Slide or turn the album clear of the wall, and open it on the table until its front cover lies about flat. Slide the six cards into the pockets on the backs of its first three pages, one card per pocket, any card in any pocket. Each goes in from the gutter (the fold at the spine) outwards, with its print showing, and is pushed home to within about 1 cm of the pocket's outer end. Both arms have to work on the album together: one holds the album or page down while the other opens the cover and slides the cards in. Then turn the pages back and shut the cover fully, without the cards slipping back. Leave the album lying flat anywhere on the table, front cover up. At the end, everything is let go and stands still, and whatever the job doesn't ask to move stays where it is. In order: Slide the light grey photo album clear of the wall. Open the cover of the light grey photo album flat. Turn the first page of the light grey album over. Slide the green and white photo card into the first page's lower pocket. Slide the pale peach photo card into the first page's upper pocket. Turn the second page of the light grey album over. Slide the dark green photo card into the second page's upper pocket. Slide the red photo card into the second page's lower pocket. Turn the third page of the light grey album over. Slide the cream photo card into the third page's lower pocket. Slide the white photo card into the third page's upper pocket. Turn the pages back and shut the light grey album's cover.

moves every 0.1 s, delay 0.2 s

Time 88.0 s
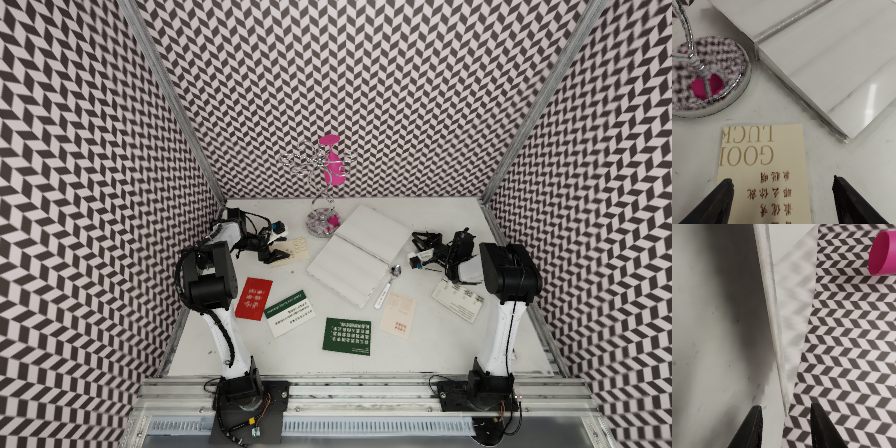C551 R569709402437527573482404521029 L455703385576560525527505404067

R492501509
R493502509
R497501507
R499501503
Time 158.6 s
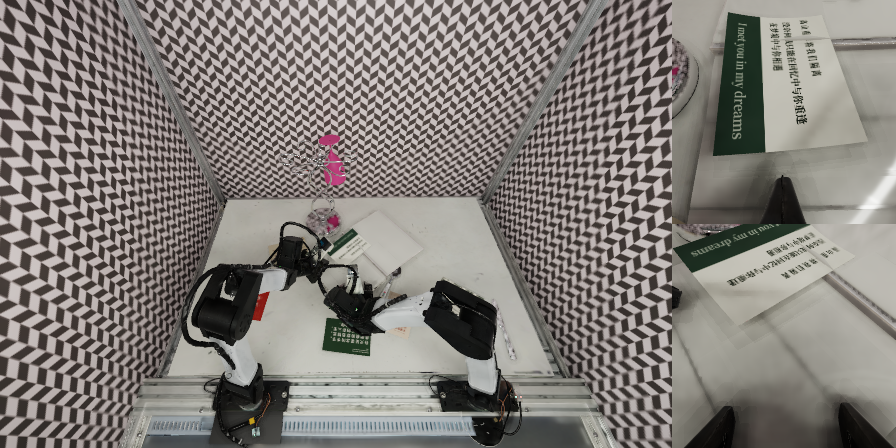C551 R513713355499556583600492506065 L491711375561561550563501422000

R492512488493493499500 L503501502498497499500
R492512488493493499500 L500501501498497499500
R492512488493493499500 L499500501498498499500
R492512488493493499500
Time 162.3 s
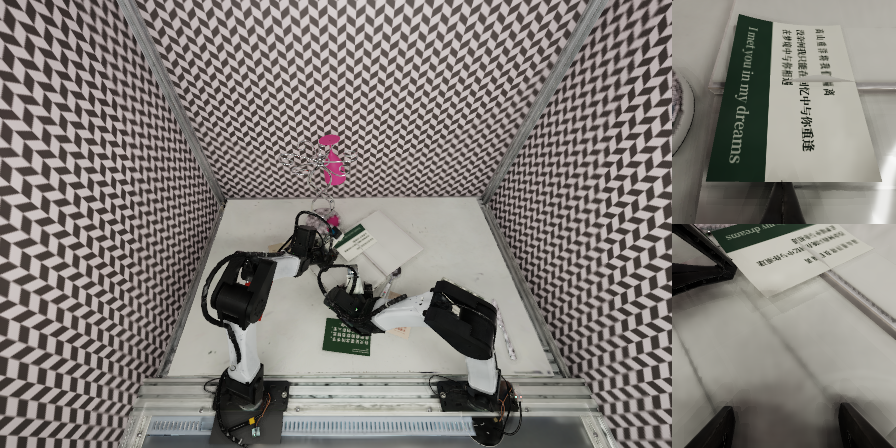C551 R513713355499556583600492506065 L500712385561562549564498423000

R492512488493493499500
R492512488493493499500
R492512488493493499500
R492512488493493499500
R492512488493493499500
R492512488493493499500 L502499501
R492512488493493499500 L505498502
R492512488493493499500 L507498504
R492512488493493499500 L508498505
R492512488493493499500 L508498507
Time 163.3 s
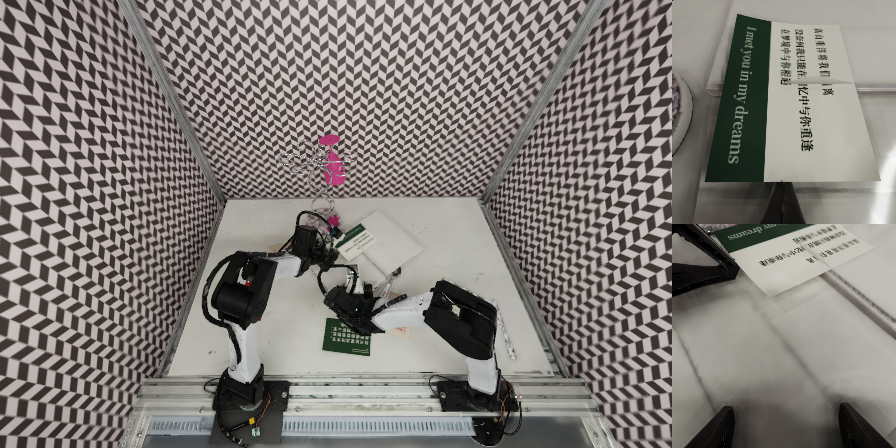C551 R513713355499556583600492506065 L501712385561562549564499423000

R492512488493493499500 L508499508
R492512488493493499500 L509498509
R492512488493493499500 L509498509
R492512488493493499500 L509499508
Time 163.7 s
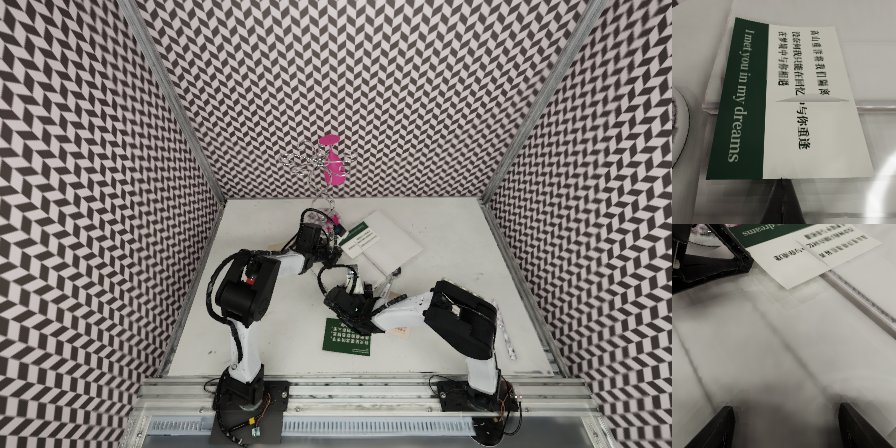C551 R513713355499556583600492506065 L504711387561562549563499423000

R492512488493493499500 L509500508
R492512488493493499500 L509500508
R492512488493493499500 L509500508
R492512488493493499500 L508500507
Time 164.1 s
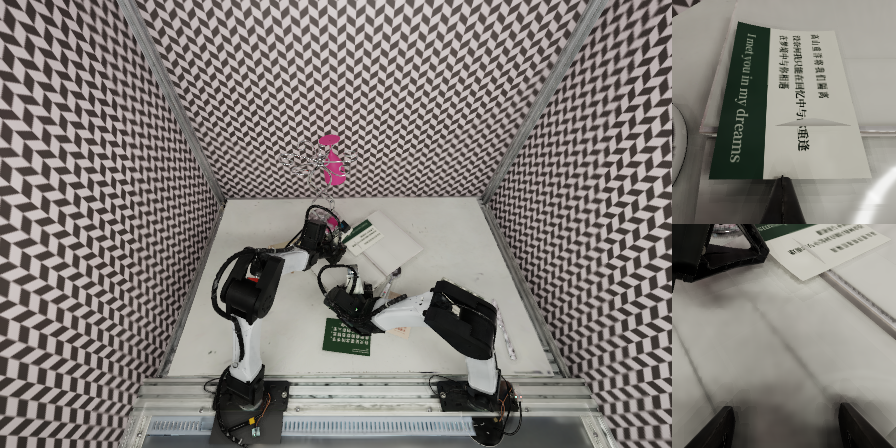C551 R513713355499556583600492506065 L507710390561562549563499423000

R492512488493493499500 L507501506
R492512488493493499500 L505501505
R492512488493493499500 L505501505
R492512488493493499500 L505501505
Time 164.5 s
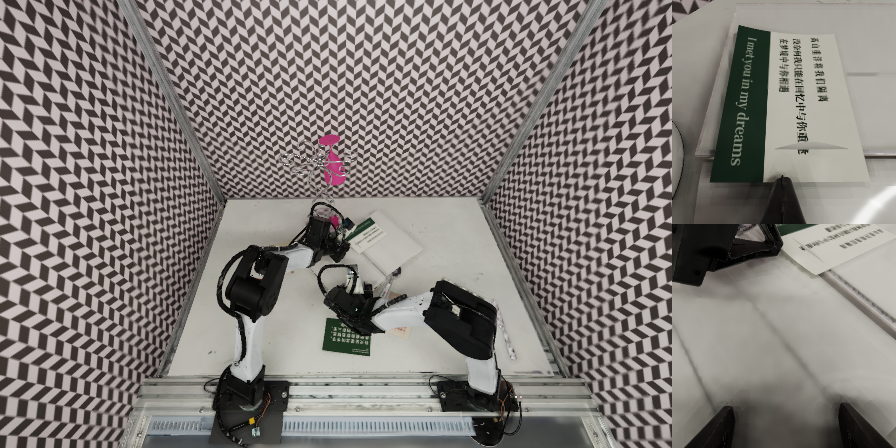C551 R513713355499556583600492506065 L510710393561562549563499423000

R492512488493493499500 L506501506
R492512488493493499500 L504501504
R492512488493493499500 L502502502
R492512488493493499500
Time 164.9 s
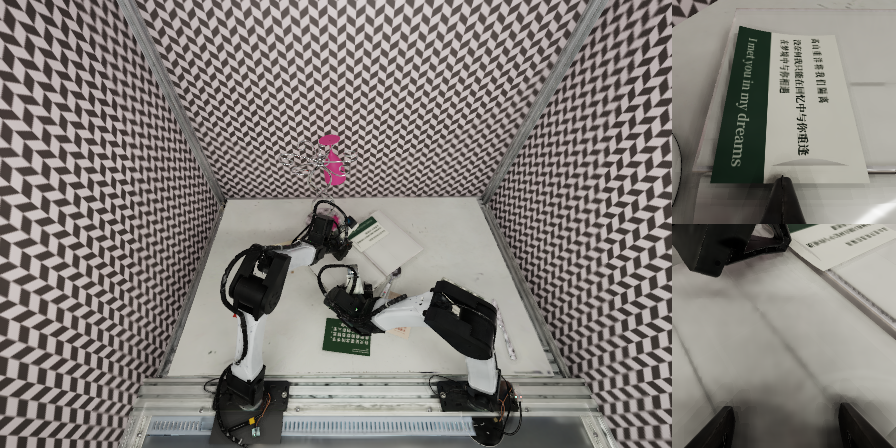C551 R513713355499556583600492506065 L512710394561562549564499423000

R492512488493493499500
R492512488493493499500
R492512488493493499500
R492512488493493499500
R492512488493493499500
R492512488493493499500
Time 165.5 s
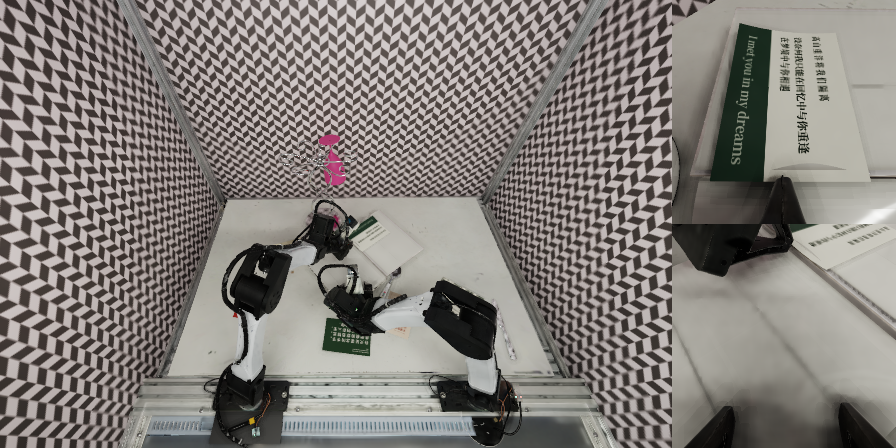C551 R513713355499556583600492506065 L513710395561562549564499423000

R492512488493493499500
R492512488493493499500
R492512488493493499500
R492512488493493499500
R492512488493493499500
R492512488493493499500 L499497498
R492512488493493499500 L498496496
R492512488493493499500 L499490496498500503500
R492512488493493499500 L499485496496500506500
R492512488493493499500 L502481499492500511500
R492512488493493499500 L504478502490501514500
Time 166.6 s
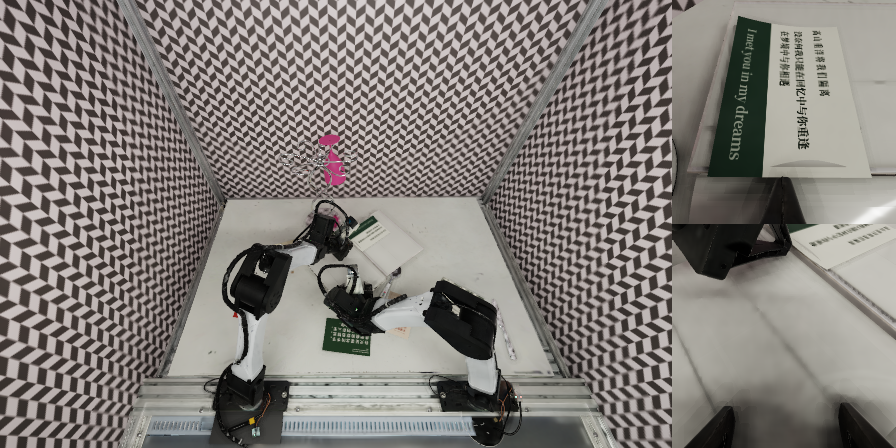C551 R513713355499556583600492506065 L512711394559565548564498423000

R492512488493493499500 L503489502490501515500
R492512488493493499500 L500510496488501515500
R492512488493493499500 L493531488487501513500
R492512488493493499500 L490535486489501510500
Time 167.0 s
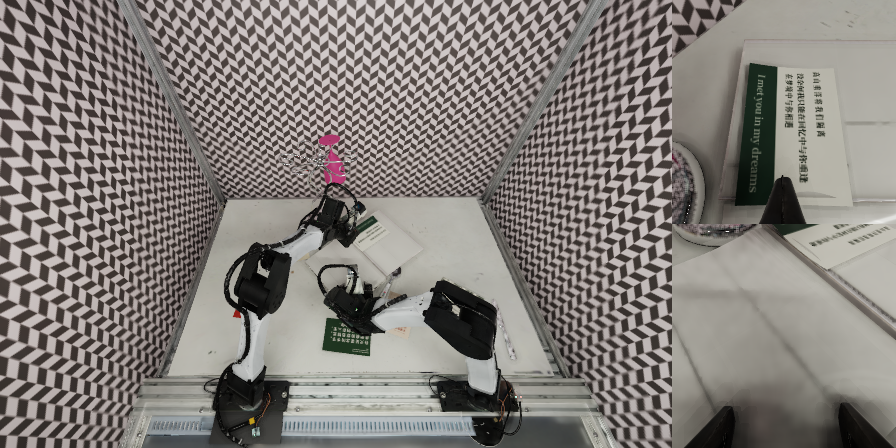C551 R513713355499556583600492506065 L517699399554570546564501424000

R492512488493493499500 L491524489494501506500
R492512488493493499500 L494514494498501504500
R492512488493493499500 L495512495
R492512488493493499500 L496514495
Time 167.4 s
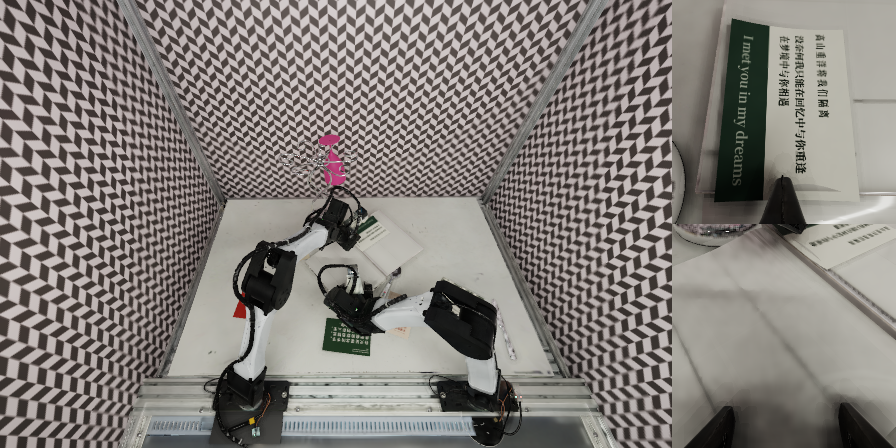C551 R513713355499556583600492506065 L516706397548578539565498424000

R492512488493493499500 L496517495
R492512488493493499500 L497514496
R492512488493493499500 L497512497
R492512488493493499500 L498509497
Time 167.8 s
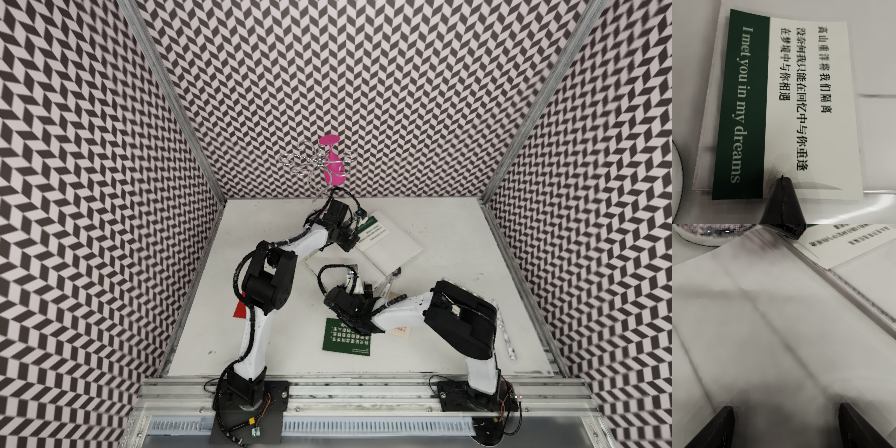C551 R513713355499556583600492506065 L515708396547579539565498424000

R492512488493493499500 L498509497
R492512488493493499500 L498509497
R492512488493493499500 L497509496
R492512488493493499500 L497509495
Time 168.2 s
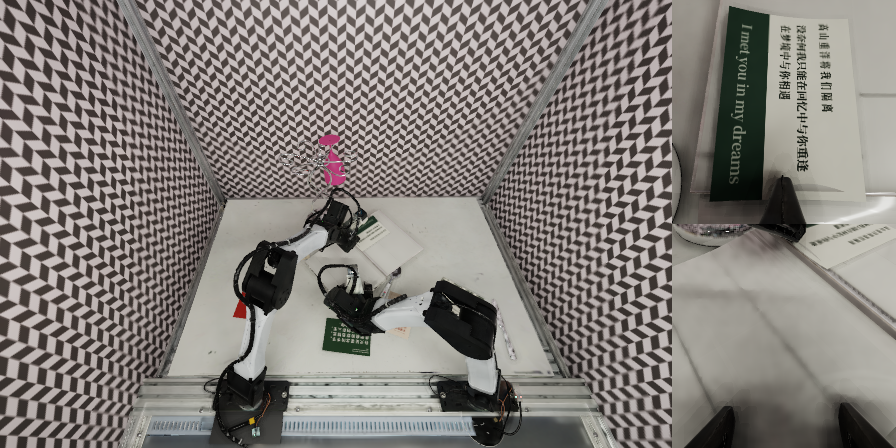C551 R513713355499556583600492506065 L515708397548579540565499424000

R492512488493493499500 L496509494498501502500
R492512488493493499500 L496508493497500502500
R492512488493493499500 L496508493496500502500
R492512488493493499500 L495508493495500502500
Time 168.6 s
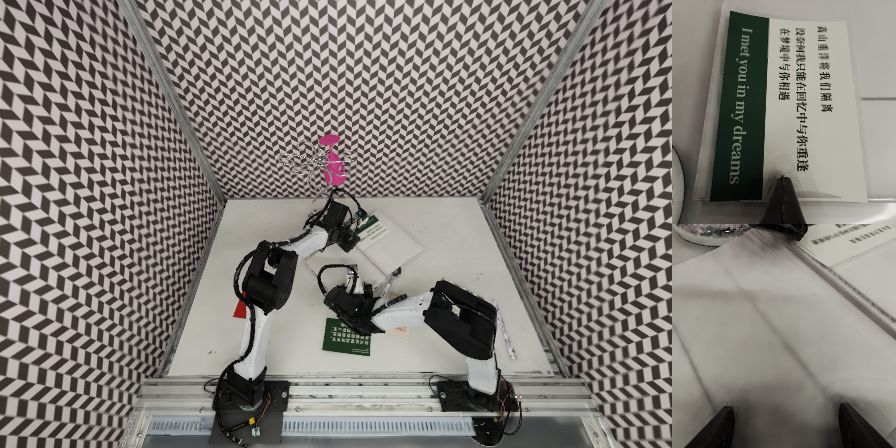C551 R513713355499556583600492506065 L516709397549577541564501423000

R492512488493493499500 L495508492495500502500
R492512488493493499500 L495508493495500502500
R492512488493493499500 L496507493496500502500
R492512488493493499500 L496507494496500502500
R492512488493493499500 L498507494496499502500
R492512488493493499500 L500507496496499501500
R492512488493493499500 L502507498496499501500
R492512488493493499500 L504507500497499501500
R492512488493493499500 L506507502497499501500
R492512488493493499500 L508507505
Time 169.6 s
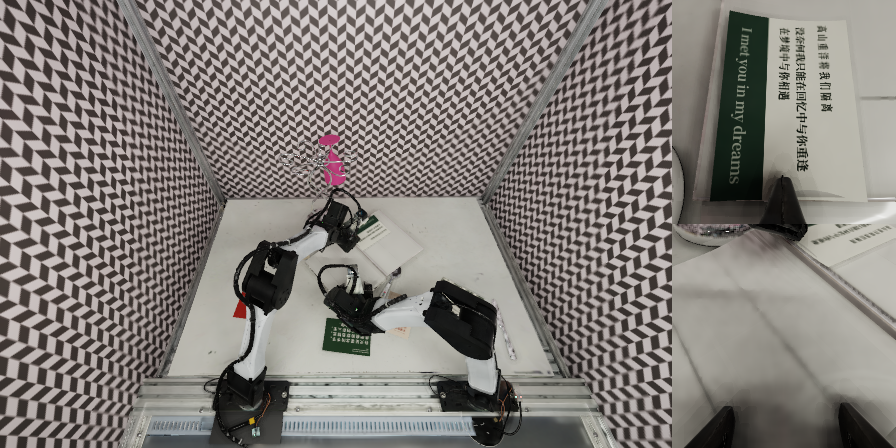C551 R513713355499556583600492506065 L516708397548578541564501423000

R492512488493493499500 L509507506
R492512488493493499500 L510507506
R492512488493493499500 L510507506
R492512488493493499500 L509507506
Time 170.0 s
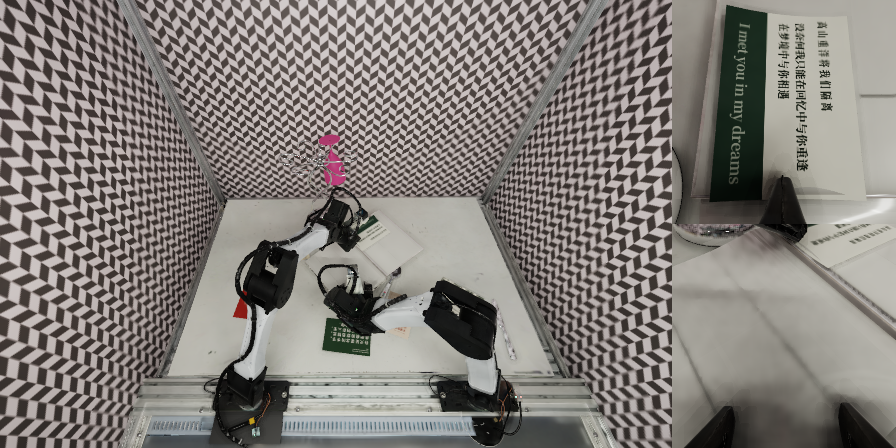C551 R513713355499556583600492506065 L516709397547580538564499423000

R492512488493493499500 L509507506
R492512488493493499500 L509507505
R492512488493493499500 L509507506
R492512488493493499500 L508507504
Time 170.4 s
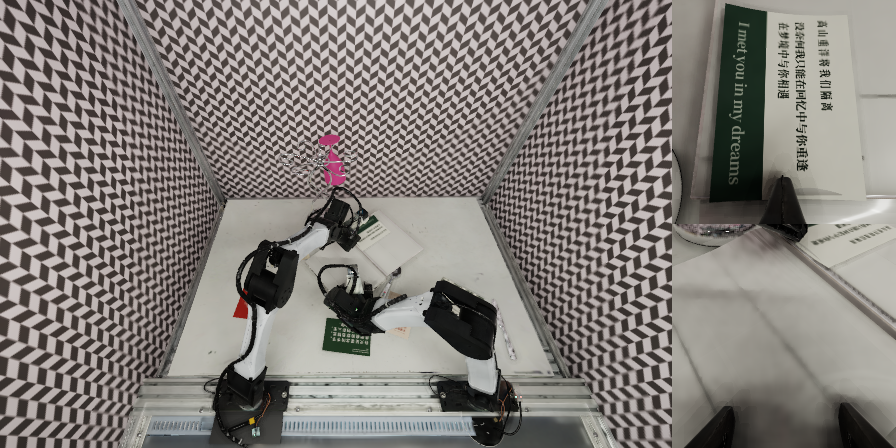C551 R513713355499556583600492506065 L516709397547580538564499423000

R492512488493493499500 L507507504
R492512488493493499500 L506507503
R492512488493493499500 L504507502
R492512488493493499500 L503507502
